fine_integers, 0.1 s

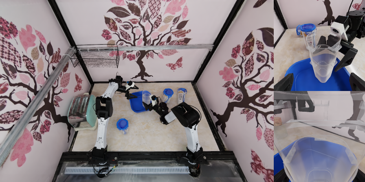R 434 -28 102, 79 61 -8, 62 -79 0, 92. L 462 67 176, -12 -96 -26, -99 13 -3, 91. Camera -124 50 910, 63 2 -77, 0 -100 -2
43423,-2776,10219,-19207,-6589,-17718,9200,46210,6735,17628,12754,-14943,10178,9084

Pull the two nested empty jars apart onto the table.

43431,-2772,10239,-19182,-6584,-17741,9200,45559,6533,18262,12600,-14369,9957,9200
